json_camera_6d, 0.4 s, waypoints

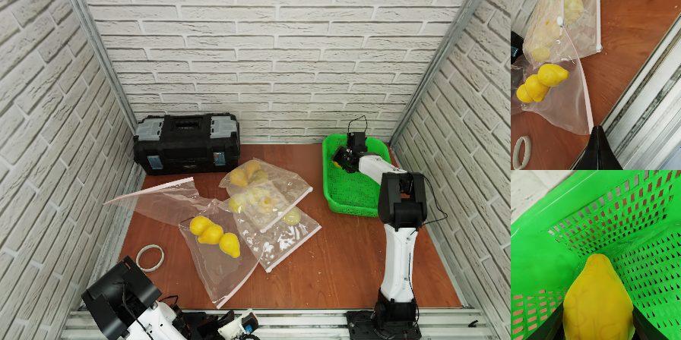R 366 -45 1108, 4 -6 100, 84 55 0, 57. L -71 401 718, 26 -18 95, 56 83 1, 0. Camera 883, 0 -63 -78
{"right": {"position": [0.366, -0.045, 1.108], "rotation": [0.546, -0.835, -0.067, 0.837, 0.548, -0.001], "gripper": 0.057}, "left": {"position": [-0.071, 0.401, 0.718], "rotation": [0.789, -0.527, -0.315, 0.557, 0.831, 0.007], "gripper": 0.000}}

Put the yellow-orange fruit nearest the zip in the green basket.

{"right": {"position": [0.366, -0.046, 1.106], "rotation": [0.534, -0.842, -0.078, 0.844, 0.536, 0.000], "gripper": 0.068}, "left": {"position": [-0.070, 0.402, 0.719], "rotation": [0.791, -0.526, -0.313, 0.557, 0.831, 0.010], "gripper": 0.000}}
